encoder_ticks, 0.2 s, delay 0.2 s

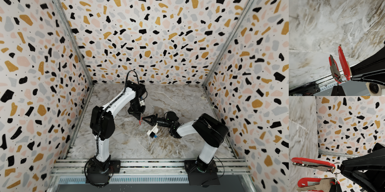R joints 42 103 33 67 -35 -98, 259 56 156, 23 97 -5, -10 7 99, 1. L joints -32 110 104 -92 17 -14, 254 90 172, -27 -18 -95, -25 -93 25, 2. Camera -144 77 874, 64 -3 -76, -1 -100 3
2521,3223,2429,2805,1650,931,1,1683,3305,3233,1002,2242,1891,2

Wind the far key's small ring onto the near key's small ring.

2522,3230,2436,2807,1647,932,0,1684,3307,3234,1004,2242,1892,0
